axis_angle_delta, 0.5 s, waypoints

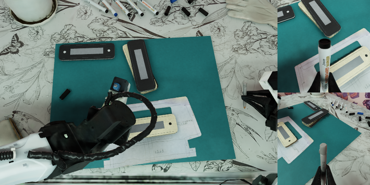R 248 -319 108, 56 68 -47, 77 -63 1, 8. L 230 7 86, 58 -31 -76, -43 -90 4, 12. Camera 23 -24 712, 39 -3 -92, -7 -100 0

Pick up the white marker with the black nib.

right position: 0.0 0.0 0.0; rotation: 0.67 -0.72 -0.18 0.1; gripper: 0.0
left position: -1.8 10.8 -0.2; rotation: 0.14 0.91 0.39 35.2; gripper: 0.0
